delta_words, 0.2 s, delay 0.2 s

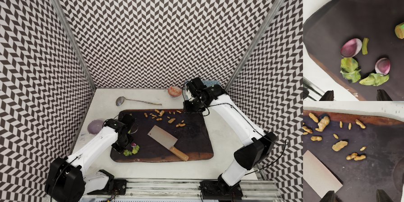R 216 626 446, -9 94 33, 99 5 15, 51. L -143 758 282, 1 100 2, 60 -2 80, 51. Camera 865, 1 77 63, 100 -1 0

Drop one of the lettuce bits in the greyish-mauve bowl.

R close 1 L right 1 down 15 near 9 ccw 9 close 1
